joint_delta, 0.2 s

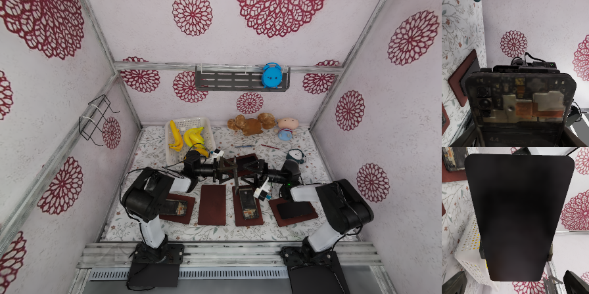R joints 18 96 32 64 -64 -88, 286 -48 193, 12 99 -1, 2 1 100, 91. L joints -24 102 42 57 65 -89, 292 5 193, 0 -100 -2, 3 -2 100, 73. Camera -135 67 876, 64 -1 -77, 1 -100 2

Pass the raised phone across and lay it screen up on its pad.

R500500500500500500501 L500498501496496504459
